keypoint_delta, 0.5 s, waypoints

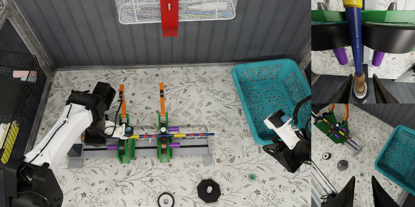R 275 676 271, -44 75 50, 75 0 66, 36. L -253 786 355, -20 98 5, 0 5 -100, 43. Camera 924, -6 85 53, 100 7 0

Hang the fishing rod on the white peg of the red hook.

R500500500497500497503500503 L500506507498497542498502457
